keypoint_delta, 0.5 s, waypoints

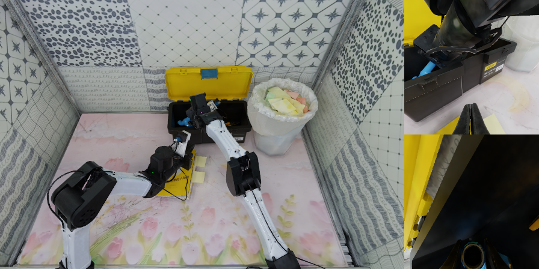R -34 793 759, -22 64 74, 57 70 -44, 26. L -41 753 553, 53 22 82, 84 -1 -54, 0. Camera 884, 0 78 63, 100 0 0

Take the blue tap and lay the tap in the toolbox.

R500508502515512494490482513 L500501500499500499499500499
